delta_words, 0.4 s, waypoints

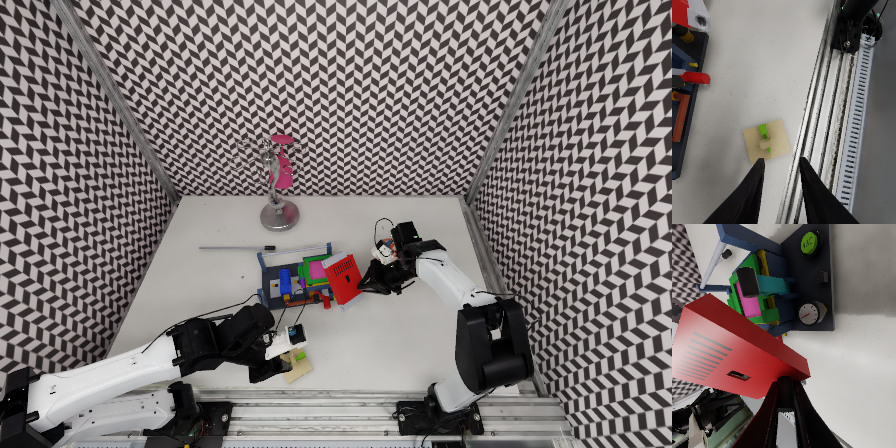R 70 759 397, -66 75 5, 75 66 -5, 16. L -124 759 210, 54 84 8, 26 -8 -96, 35. Camera 880, -1 77 63, 100 1 0

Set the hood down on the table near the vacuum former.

R right 13 up 5 near 53 tipnear 16 cw 9 tipright 14 close 16 L left 22 down 38 away 11 tipaway 3 ccw 15 tipleft 5 open 1
